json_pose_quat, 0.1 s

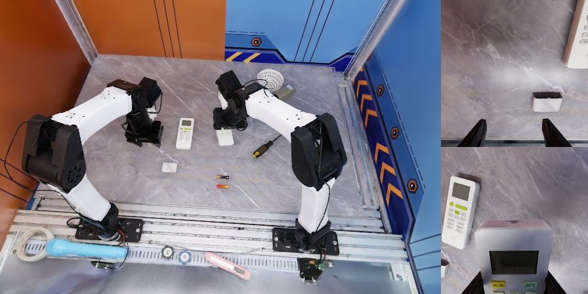R 356 -30 102, 25 28 -93, 29 -94 -20, 52. L 270 215 93, -3 0 -100, 0 -100 0, 57. Camera -162 -40 842, 50 2 -86, 6 -100 1
{"right": {"position": [0.356, -0.030, 0.102], "rotation": [0.124, -0.973, -0.129, -0.143], "gripper": 0.052}, "left": {"position": [0.270, 0.215, 0.093], "rotation": [0.001, 1.000, 0.000, -0.013], "gripper": 0.057}}

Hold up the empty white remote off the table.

{"right": {"position": [0.365, -0.023, 0.132], "rotation": [0.206, -0.928, -0.199, -0.237], "gripper": 0.012}, "left": {"gripper": 0.056}}
